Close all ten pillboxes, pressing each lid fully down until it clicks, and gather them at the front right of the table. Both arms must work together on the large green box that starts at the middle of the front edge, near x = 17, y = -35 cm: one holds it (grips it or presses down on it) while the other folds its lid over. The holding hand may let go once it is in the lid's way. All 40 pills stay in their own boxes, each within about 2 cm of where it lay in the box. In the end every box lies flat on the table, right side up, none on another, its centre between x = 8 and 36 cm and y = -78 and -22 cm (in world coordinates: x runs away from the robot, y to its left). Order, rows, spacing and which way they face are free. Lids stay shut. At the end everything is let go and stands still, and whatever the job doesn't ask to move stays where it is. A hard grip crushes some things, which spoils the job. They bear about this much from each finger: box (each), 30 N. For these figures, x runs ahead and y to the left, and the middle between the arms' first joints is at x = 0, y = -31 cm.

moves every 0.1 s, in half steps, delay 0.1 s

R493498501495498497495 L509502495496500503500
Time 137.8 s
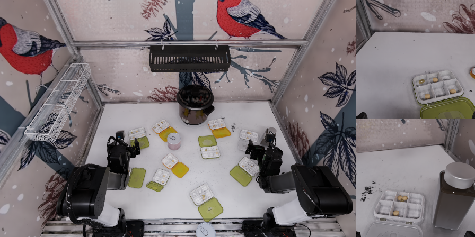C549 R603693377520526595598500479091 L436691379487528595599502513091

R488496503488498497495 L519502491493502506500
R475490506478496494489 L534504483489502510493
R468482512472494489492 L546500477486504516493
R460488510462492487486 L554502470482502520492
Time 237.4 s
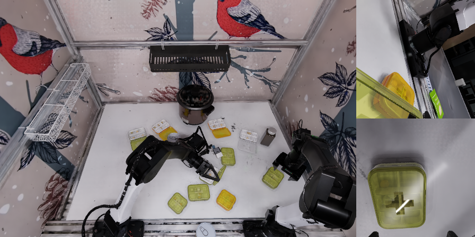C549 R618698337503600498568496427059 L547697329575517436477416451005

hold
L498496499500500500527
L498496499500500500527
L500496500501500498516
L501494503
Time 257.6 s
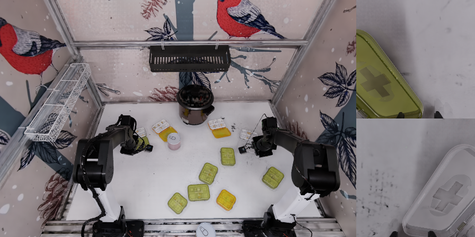C549 R603712375500596527481474595025 L442713379497597524481523405024

R501528487 L498516499
R501520487 L498512499
R501514487 L498506499
R501512487 L498506499
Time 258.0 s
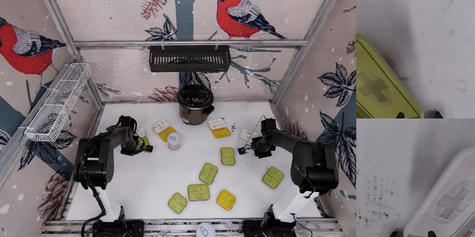C549 R603714375500596527481474595025 L442714379497597524481523405024

R502510486 L499506497
R502512486 L499506497
R501510487 L499504497
R499504493
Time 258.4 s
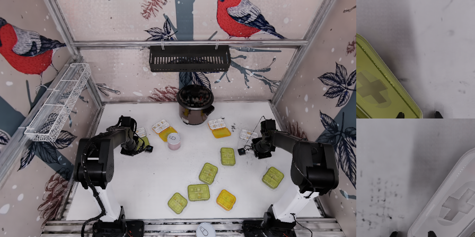C549 R603715374501596526482474595025 L442715379498597524481523405024

R499504493
R499504493
R499504493
R499504493
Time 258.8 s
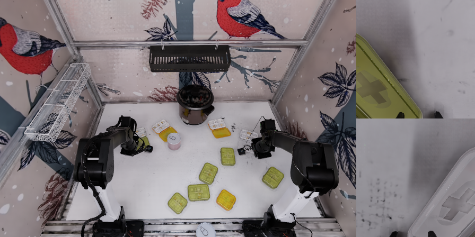C549 R603715374502596526483474595025 L442715379498597524481523405024

R501504494
R499504493
R499504493
R499504493
R501504494
R501504494
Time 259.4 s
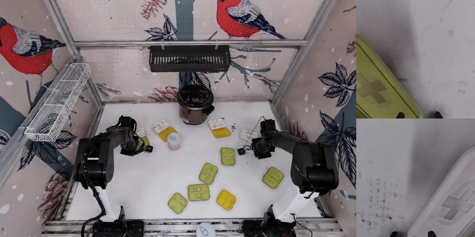C549 R603715374502596527483474595025 L442715379498597524481523405024

R499510493 L498506499
R500514491 L496510498
R501514494497498501481 L496510498500500500482
R501514494497500501481 L496510498500500500482
R499510497497498501491 L498506499500500500492
R499508502 L498504495
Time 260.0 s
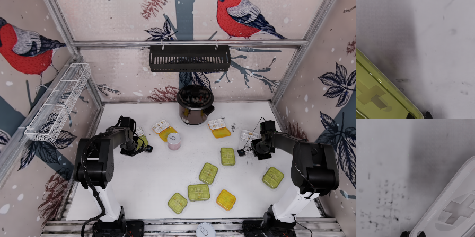C549 R604716373502597526483475595007 L441715379498597525481524405007

R499508502 L498504495
R500508500 L498504495
R493490490496502503500 L510486474496494500500
R487472481494506504500 L520468452492490498500
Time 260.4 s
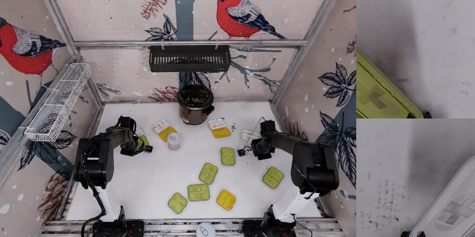C549 R604716373502597526483475595007 L441715379498597525481524405007

R476468480488512507500 L539464430486480496500
R469464481482516509500 L555458420481474493500
R477466493487516509500 L549462441486476493500
R476464500487520509500 L550462446486474493500
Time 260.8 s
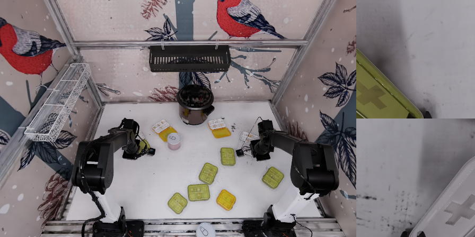C549 R600714369501598517488483598007 L448713369499599516488516402007

R472468503483524512500 L553462443483470490500
R472470507486520511500 L550460450487474490500
R465468504484524515500 L561456449484474486500
R459466498481528518500 L568454450482472483500
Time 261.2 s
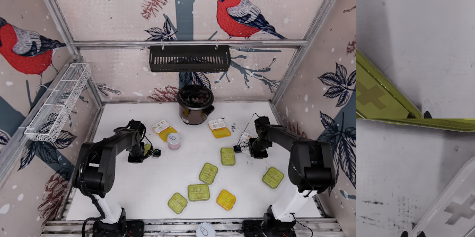C549 R596712368499600509499491600007 L454712362501600507500507400007

R464468501483526517500 L561456460485476484500
R462466502482528520500 L570452460484474482500
R458464500478530523500 L575450458482472481500
R463468503484526521500 L565452464486478482500
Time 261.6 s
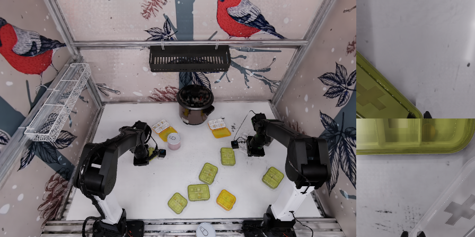C549 R592709367493600499512502599007 L463711356507600497511496401006

R461466504483528523500 L572450463483478479500
R458464500479530526500 L577448463481474475500
R464466505484526521500 L566450471485480480506
R463466505484528525500 L574450469482478476500
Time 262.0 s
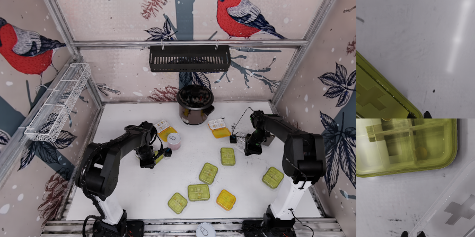C549 R587707368484598491524513596007 L472708350516598489519486403006

R462464500480532528500 L580450465480478473500
R460460501479536535500 L593448462475476468500
R461460504479538536500 L601448463472476465500
R464458501480540539500 L601448468471476462500
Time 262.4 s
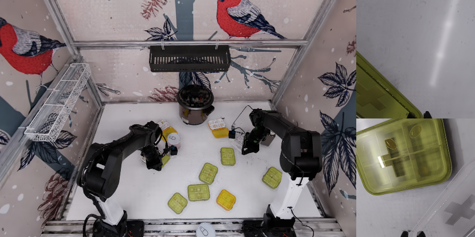C549 R582704367471595485535525590007 L483704346529594481525474407006

R469458501479542541500 L600452470469476461500
R471458500482544543500 L599454473469478461500
R474458499484542543500 L601452479470480460500
R477458498486542544500 L600450489474482457500
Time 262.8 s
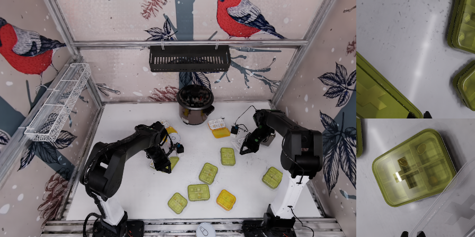C549 R579701366453587484547540579007 L495701341546585472529456415006

R477460492486542544500 L599450496475484455500
R479460488490542546500 L595450500476486453500
R481454489494542546500 L593450504477488454500
R485450491500542547500 L584450509479488455500
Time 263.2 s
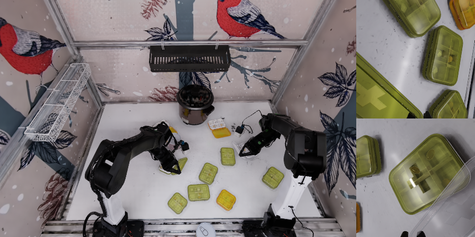C549 R577701361435575486552557563007 L506699340562571466526441424006

R488448492504544544500 L579452510481490456500
R491450491507544545500 L571454513480492458500
R493452492510544544500 L567458513482496458500
R493452490513542544500 L561460515483498461500
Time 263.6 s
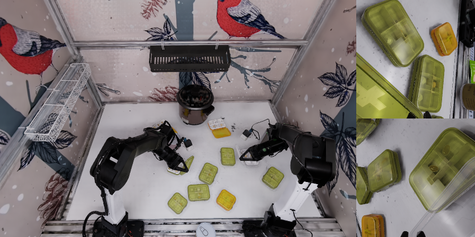C549 R576699355420561498552570549007 L514698341574556463520429432006

R494454489515542543500 L558458518486498460500
R496456485519542540500 L556458522486498463500
R497458483522542539500 L553460523488498464500
R496460480524540538500 L550462526487500465500
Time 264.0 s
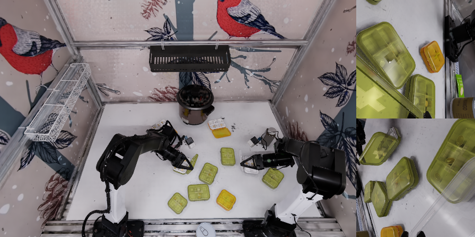C549 R574697346412546515548579538007 L519697344582542462511422439006

R494460480525538536500 L547462526489502466500
R491462476526538534500 L545464527489502466500
R490464475526536530500 L539466525492502470500
R495464491525526523500 L531466519494502475500
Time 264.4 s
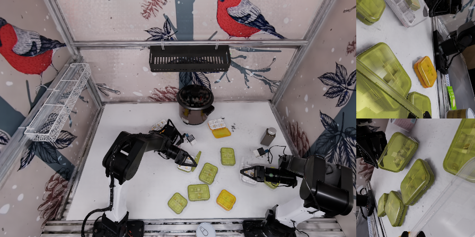C549 R571697337411531533542585533006 L524696348587529461502417444006

R498466499523520517500 L525468516496504480500
R500470504522516515500 L522472515497504483500
R497472496521514512500 L520472514499504484500
R499472502519512511500 L517474510498504486500
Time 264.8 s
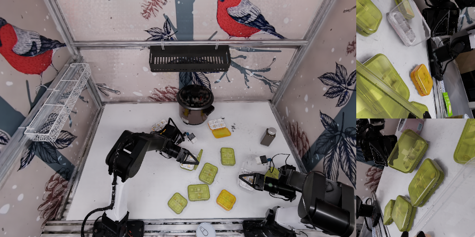C549 R569697332412525541540586533006 L526696350589522460497416446006

R505476509518510508500 L513480506501502489500
R508482511516506508500 L510486502501502489500
R508486511515504505500 L506490501502502492500
R507490508514504504500 L504496495501504494500
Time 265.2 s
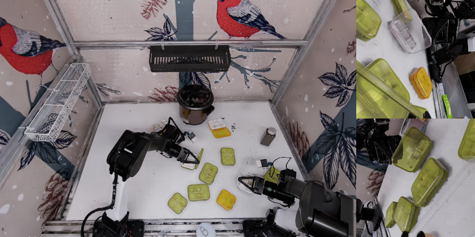C549 R568697331413521544538587533006 L526696350590520460495416446006

R505494504513502500500 L503498493499504493500
R505494503513502501500 L503500493498504495500
R505494504509502500500 L503498493
R506492505508502502500 L503498493
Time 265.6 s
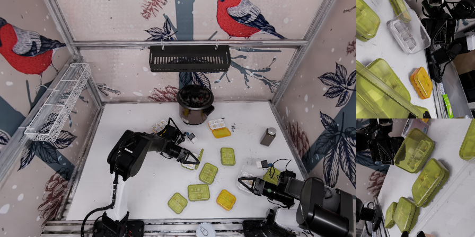C549 R568697330413519545537586535006 L527697350590519460493416446005

R506492507507502499500 L503496493
R506490507505502498500 L503496493
R506490507 L503496493
R507490508 L503496493
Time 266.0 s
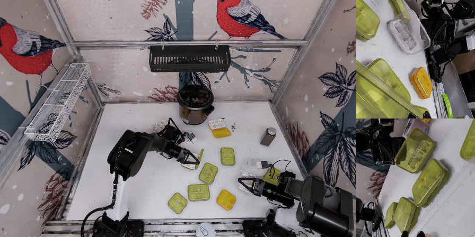C549 R568697330413519545538585536006 L527697350590519460493416446005

R507492508 L503496495
R507492510 L502496496
R505492509 L501498498
R505494509
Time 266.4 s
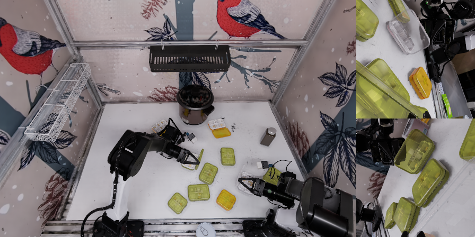C549 R568697330413519546538586535006 L526696350590518459492416446005

R503494508
R504494506
R503496504
R501498503
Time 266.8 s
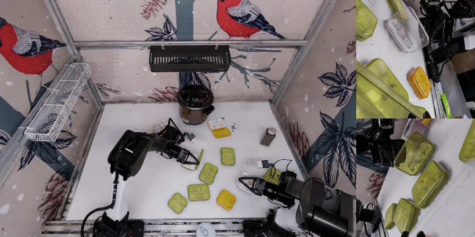C549 R569696331414519546538585536006 L526696350589517459492416447005

hold
hold
hold
hold
R498500499501500503526 L502498501503500499527
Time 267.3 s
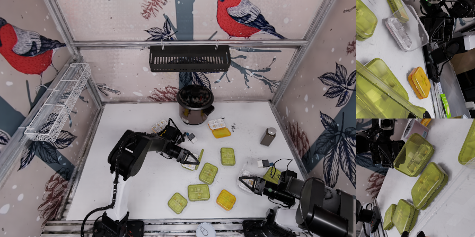C549 R569696331414519546539584537006 L526696350589518459492416447005

R498500499501500503526 L502498501503500499527
R499500497501500503516 L502498501503500499515
R497500496
R497500496
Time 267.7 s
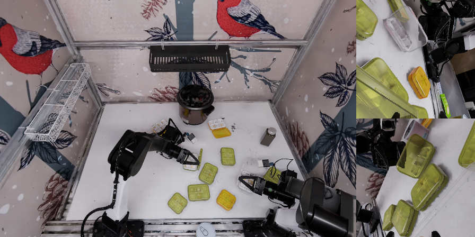C549 R569696332414519547539584538031 L526696350589518459492415447031

R497500496
R497504507487504490528 L510502502505496513528
R494508517474510479528 L518506504504490529528
R500508524466510469516 L519506507506490540515
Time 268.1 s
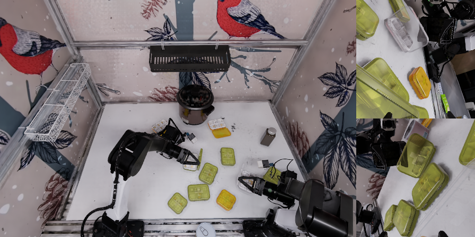C549 R567696331414522546541584537058 L527698350589521460497414448059

R510514531454514465500 L517496510507492545500
R520522533445520466500 L511484518510492549500
R522520533448520460500 L503484517509492551500
R524520529449520458500 L498490510509490553500
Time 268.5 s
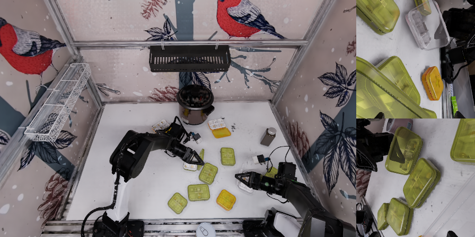C549 R567696334420542542554582520059 L531699352583541463516417446059

R525520527452522456500 L493494506507490556500
R528524526455522455500 L493498506507488556500
R528528524456524453500 L496496509508488554500
R530528525457526451500 L493500510508486554500
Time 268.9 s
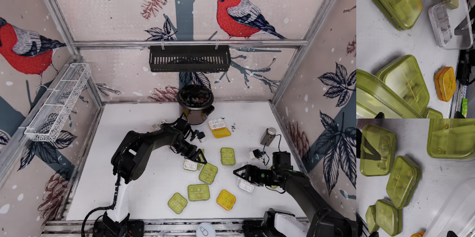C549 R568698337431564534569573501059 L532700353572561467538425445059

R531524528459526450500 L492504512507484556500
R533522529464528450500 L490512513507482556500
R535520530466530449500 L490520513506482558500
R533518520466530449500 L486532511505480560500
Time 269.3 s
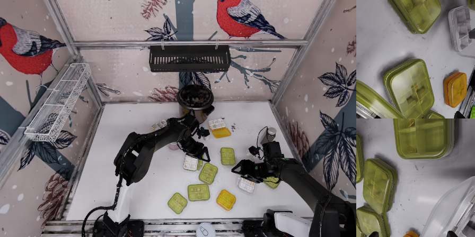C549 R569701340448582523581556483059 L534698355559577474556438444059

R531516514469530448500 L483534512505478560500
R539512503475530455500 L476530509508478559500
R546510495478532461500 L472526507509476557500
R568504481485528471500 L462522511507476552500
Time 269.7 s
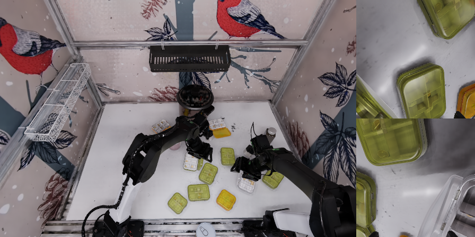C549 R571704339466593513587537468059 L535701357541589481573456448059

R581500474491524481500 L455520516505476546500
R593498471492516474500 L434514529501478536500
R594502464490506464500 L419510537501482527500
R585514465484498455500 L405508542504488529500
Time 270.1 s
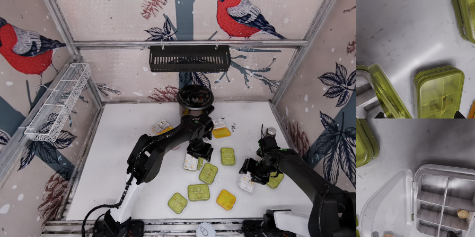C549 R581704336474596511586528457059 L531703359529595486583468454059

R582518470482496449500 L396510548513492535500
R575526482480498449500 L402514540517498543500
R569530490481498447500 L412518532520502547500
R552530498487498456500 L426524527521502550500
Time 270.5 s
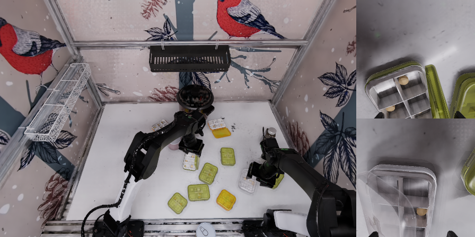C549 R590708331492600500590507456059 L519705366516598492589482457059

R539524507493500464500 L435532525521502550500
R532522506497502468500 L451538519517504543500
R524520505499504473500 L466536511513504535500
R522520501499504478500 L477534507510502527500
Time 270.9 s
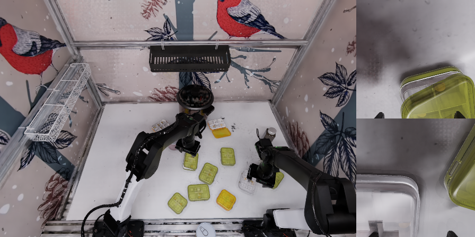C549 R591710331501600496591498458059 L514709369501600500589499455059

R522522501499504479500 L480542506509500524500
R520524500500504482500 L479546503506498520500
R521522499500504482500 L478542499504498520500
R517496492500504485500 L479536497503498517500
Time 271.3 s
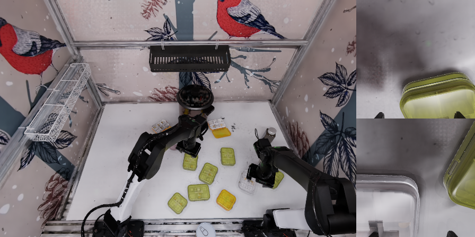C549 R591710331502600496591497458059 L514710369497600502589504455059

R514468484500504487500 L478536494503498517500
R489438506503504493500 L475500486500498513500
R463408531507504499500 L474466479499498511500
R469422538508504497500 L487454476498500510500
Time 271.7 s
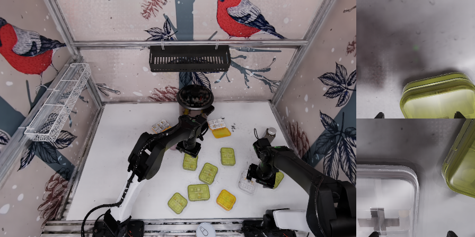C549 R588704332502600498591497459059 L514710369497600503589504455059

R486456520504506497500 L498446477498500508500
R508492493494508493500 L508440482500500504500
R512498488493506490500 L512446488
R512498497498506490500 L504458486499498502500
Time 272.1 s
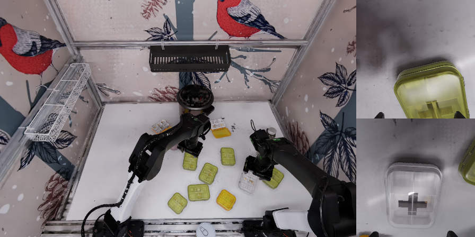C549 R585699335499600500591501459059 L516704367497600502589504454059

R513498500498506490500 L500468487
R513498501500504491500 L497476488496498505500
R509496504502502492500 L501474489
R506494505503500495500 L502478490
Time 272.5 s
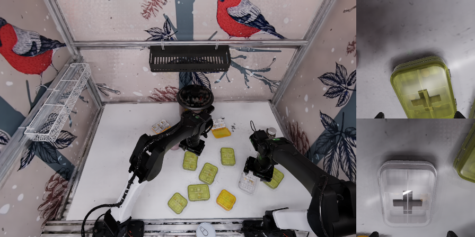C549 R586699334502600498590498456059 L518700367499600503589502455059

R504494506 L500488487497500507500
R502496505 L493496486495498506500
R500498504 L490500489497498507500
L488500492497498507500
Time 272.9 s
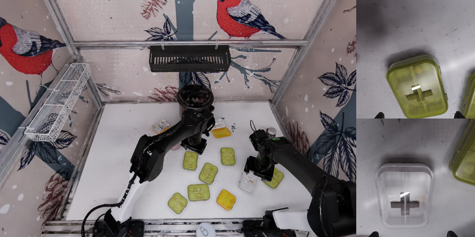C549 R587699335504600499590496456059 L519698366499600502589501455059

L489500495498498508500
L489500495498500508500
L489500495498500508500
L491500496499500506500
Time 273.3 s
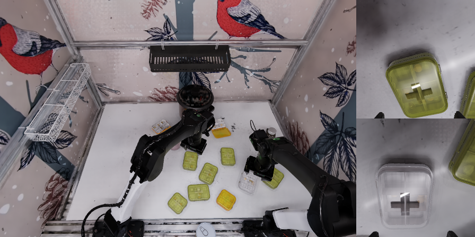C549 R587699335504600499590496456059 L519698366498600501589502455059

L493500497
L496500498
hold
hold
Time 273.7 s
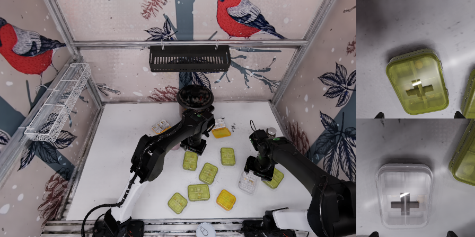C549 R587699335504600499590496456059 L519698365497600500589503455059

hold
hold
hold
hold
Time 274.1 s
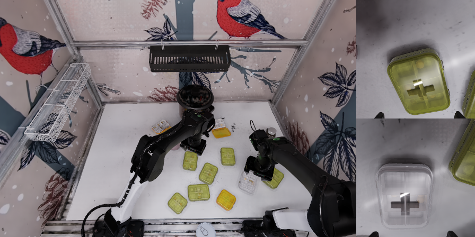C549 R587699335504600499590496456059 L518698365496600500589504455059

R491500514502508501465 L491490509501504498460
R485502526504516502465 L483478517502508496460
R474504547507528503480 L466460530504516495466
R465506561509540504500 L455444541506522492486
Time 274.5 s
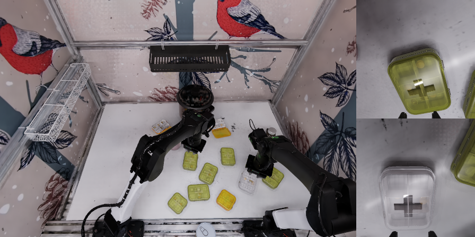C549 R585699338504600499588496452025 L518698366496600500588504453012

R460508572511548505500 L443432551507526490495
R458508575511552505500 L443420551510530489500
R459508574513554506500 L448414549513534486500
R459506574512556508500 L452416542513536486500
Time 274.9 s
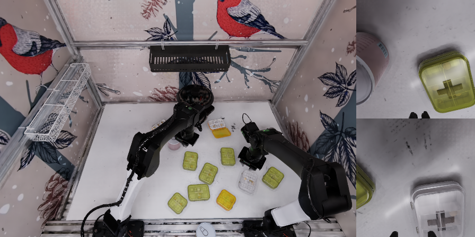C549 R579700350502600504576501435025 L509693375498600502583503445003

R459506574512558508500 L451428539513536486500
R459506574510558507500 L450438541513536486500
R457508573509556509500 L451452543513536486500
R458508571509556509500 L453460544513536486500
